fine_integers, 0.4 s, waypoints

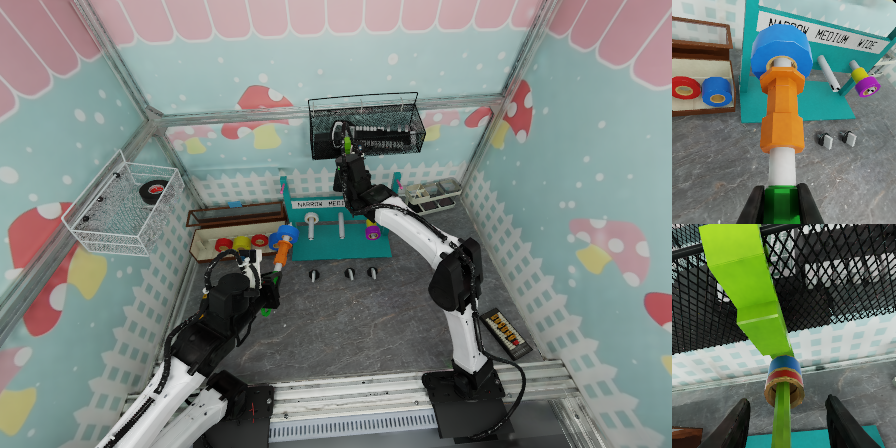R 553 -44 316, 94 -1 -35, -8 -98 -18, 51. L 249 181 235, 82 -34 -46, -23 -93 29, 21. Camera -96 34 852, 64 -3 -77, -7 -100 -1
55279,-4443,31562,-24915,2505,-17265,5149,24912,18102,23523,24082,-861,13675,2091

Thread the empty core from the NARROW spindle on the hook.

54933,-4532,31720,-24942,2586,-17300,5158,21459,12407,25905,24580,1569,13264,0
